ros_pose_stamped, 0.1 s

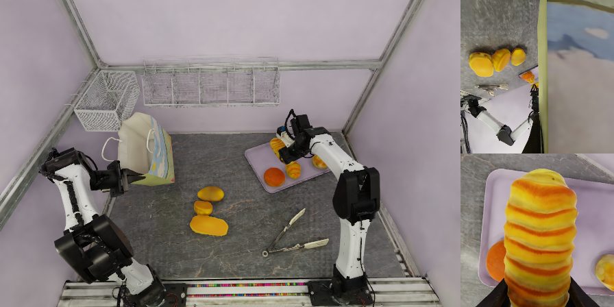R 493 -196 117, 38 15 -91, 46 -88 5, 55. L 304 352 254, 46 -65 -60, 88 23 42, 2. Camera -121 57 881, 64 -1 -77, -2 -100 0
right_pose: {position: {x: 0.4926, y: -0.1955, z: 0.1167}, orientation: {x: -0.949, y: -0.239, z: -0.205, w: 0.027}}
right_gripper: {position: 0.0546}
left_pose: {position: {x: 0.3044, y: 0.3516, z: 0.2539}, orientation: {x: 0.612, y: 0.651, z: -0.090, w: 0.439}}
left_gripper: {position: 0.0017}

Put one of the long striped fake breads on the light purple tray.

right_pose: {position: {x: 0.5136, y: -0.2111, z: 0.1171}, orientation: {x: -0.954, y: -0.214, z: -0.208, w: 0.033}}
right_gripper: {position: 0.0321}
left_pose: {position: {x: 0.3044, y: 0.3517, z: 0.2540}, orientation: {x: 0.612, y: 0.652, z: -0.090, w: 0.439}}
left_gripper: {position: 0.0000}
